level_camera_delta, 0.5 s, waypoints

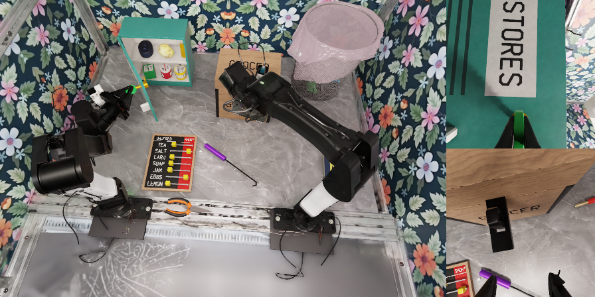R 87 658 480, 8 85 52, 95 9 -29, 48. L -313 683 574, 49 1 87, -1 -100 2, 8. Camera 878, 0 89 46, 100 0 0

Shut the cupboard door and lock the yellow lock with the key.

R546522450481544519501 L568498533501511501496
